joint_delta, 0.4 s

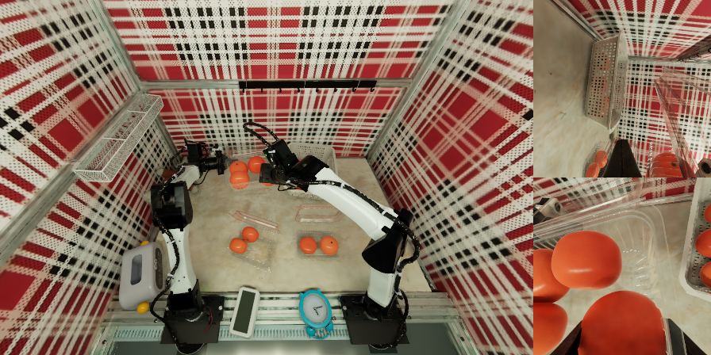R joints 44 113 116 -52 13 39, 398 40 267, 61 29 -73, 11 -95 -29, 66. L joints 6 135 106 -5 72 -58, 565 203 175, 34 -92 -18, 9 -16 98, 0. Camera -51 54 796, 64 0 -77, -1 -100 0

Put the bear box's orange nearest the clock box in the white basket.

R500500500500500500493 L500499501491498504500
